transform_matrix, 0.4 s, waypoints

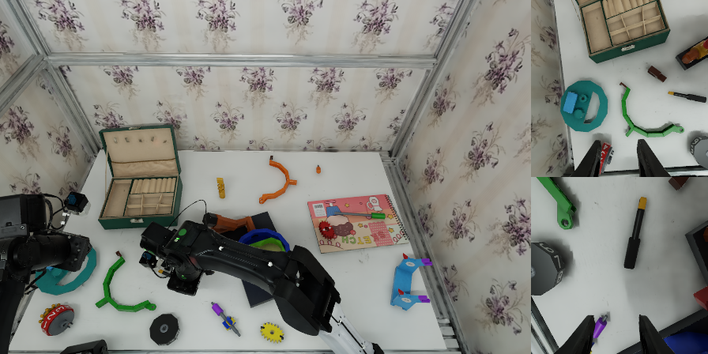R 199 118 89, 9 15 -99, 97 -24 5, 40. L 218 342 236, 53 7 -84, -16 -97 -18, 32. Camera -113 -62 867, 65 -1 -76, 0 -100 2
right matrix: 0.225 0.971 0.085 0.199 0.961 -0.235 0.148 0.118 0.164 0.049 -0.985 0.089; gripper: 0.040
left matrix: 0.832 -0.159 0.532 0.218 -0.232 -0.970 0.073 0.342 0.504 -0.184 -0.844 0.236; gripper: 0.032

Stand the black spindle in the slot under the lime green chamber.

right matrix: 0.359 0.928 0.096 0.221 0.900 -0.371 0.229 0.142 0.248 0.004 -0.969 0.068
left matrix: 0.855 0.000 0.519 0.239 -0.028 -0.998 0.047 0.363 0.518 -0.055 -0.854 0.218
